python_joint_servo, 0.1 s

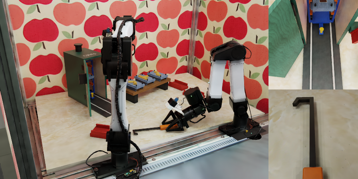R joints 59 102 11 62 -15 -8, 138 11 16, 22 86 -46, 97 -25 0, 57. L joints -30 93 103 -67 -33 -40, 377 192 295, 66 24 -71, 34 -94 -1, 79. Camera -699 577 632, 83 -40 -40, -43 -90 0
right.servo_j([1.030, 1.772, 0.200, 1.085, -0.259, -0.142])
right.gripper.move(0.057)
left.servo_j([-0.525, 1.618, 1.794, -1.171, -0.574, -0.693])
left.gripper.move(0.079)

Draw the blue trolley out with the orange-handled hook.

right.servo_j([1.030, 1.776, 0.203, 1.081, -0.252, -0.135])
